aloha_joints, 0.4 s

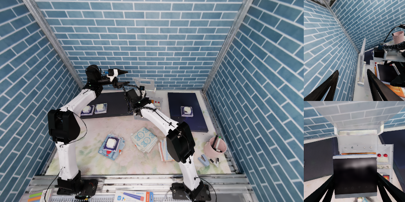R joints 41 122 109 -39 31 36, 470 -13 180, 73 -4 -68, -9 -100 -4, 87. L joints -7 127 113 15 69 29, 541 79 338, 24 -97 1, -84 -21 -50, 66. Camera -30 -91 800, 64 1 -77, 3 -100 1
[-0.123, 2.215, 1.975, 0.269, 1.205, 0.502, 0.70, 0.715, 2.127, 1.910, -0.688, 0.544, 0.623, 0.93]

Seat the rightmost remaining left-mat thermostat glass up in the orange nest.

[-0.130, 2.228, 2.003, 0.173, 1.216, 0.554, 0.70, 0.703, 2.152, 1.898, -0.694, 0.581, 0.636, 0.50]
